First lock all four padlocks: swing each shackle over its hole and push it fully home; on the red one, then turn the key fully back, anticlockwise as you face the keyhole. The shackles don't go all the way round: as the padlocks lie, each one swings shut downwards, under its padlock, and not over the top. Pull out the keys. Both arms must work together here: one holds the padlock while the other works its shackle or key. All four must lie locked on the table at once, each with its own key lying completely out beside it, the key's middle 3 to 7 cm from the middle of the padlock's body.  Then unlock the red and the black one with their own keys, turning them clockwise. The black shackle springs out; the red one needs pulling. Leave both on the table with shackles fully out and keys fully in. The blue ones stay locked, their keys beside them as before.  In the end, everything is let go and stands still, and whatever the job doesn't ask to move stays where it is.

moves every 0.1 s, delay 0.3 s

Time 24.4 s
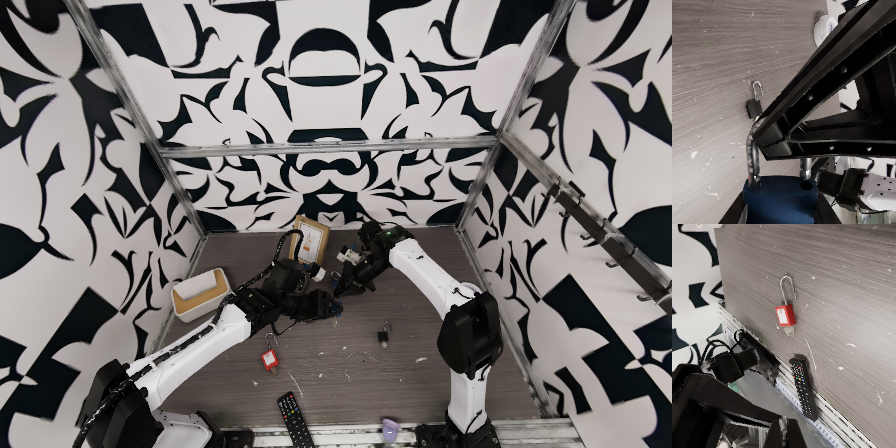C546 R499668346428566479566574509005 L500664332578559521562424481037

hold
hold
hold
hold
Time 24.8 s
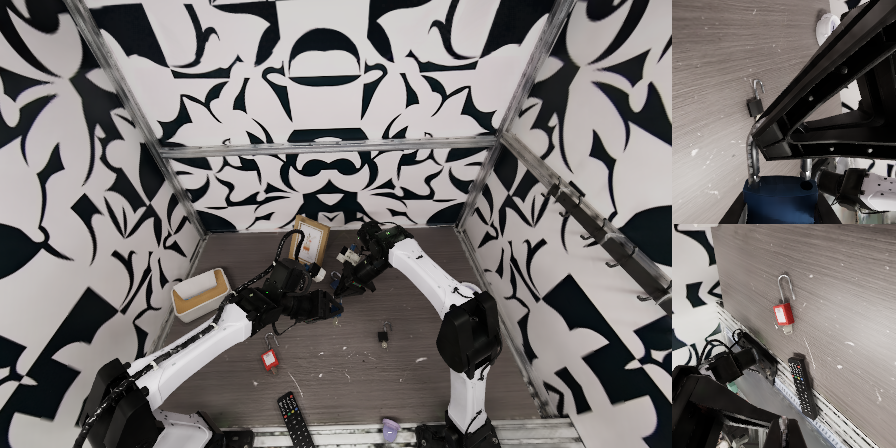C546 R499668346428567479567574509005 L500664332578559520562424481037

R499500497501499500496 L499500503
R499500495501499499496 L500500505500499501490
R499500493501499498496 L500499506500499502490
R498500491501500498496 L499499508501499503490
R498499490500500497496 L499498508501499503490
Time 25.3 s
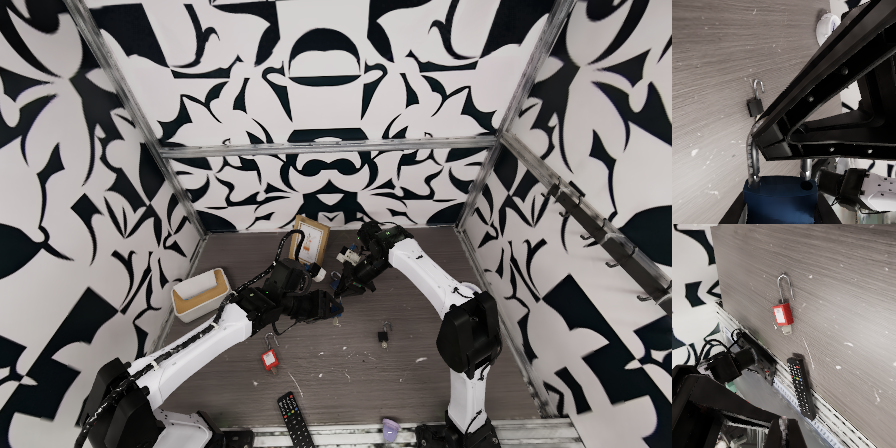C546 R499668346429567479567574510005 L500664332578559520563424481037

R498499488 L499497509502498502490
R499497489 L500494510503498501490
R500496489498501498496 L500493511504497501490
R500495490498501498496 L501492511505497500490
